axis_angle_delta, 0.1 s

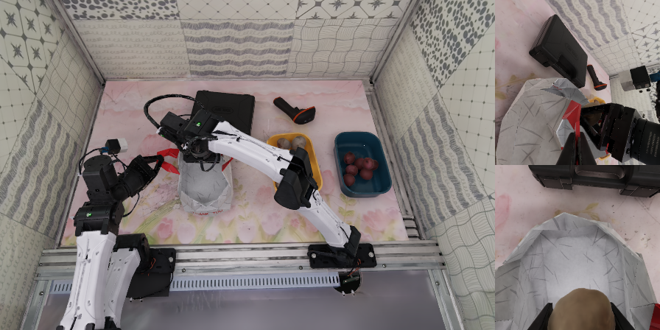R 279 111 158, 38 3 -92, -2 -100 -4, 47. L 229 229 218, 80 -48 -37, 4 -57 82, 4. Camera -188 4 925, 49 -3 -87, -3 -100 1

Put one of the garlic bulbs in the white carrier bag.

right position: 3.0 1.0 -3.4; rotation: 0.28 -0.38 0.88 1.8; gripper: 4.3
left position: 0.0 0.0 0.0; gripper: 0.0
